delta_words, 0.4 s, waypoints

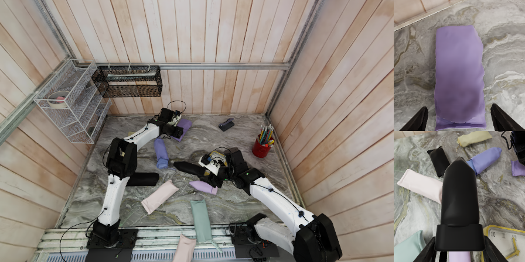R 36 727 348, -75 60 28, 37 2 93, 52. L -125 822 679, 28 79 54, 89 -2 -45, 79. Camera 880, 0 77 64, 100 0 0

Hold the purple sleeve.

R right 0 tipaway 0 close 41 L right 10 up 17 away 12 tipaway 4 cw 2 tipright 1 open 1
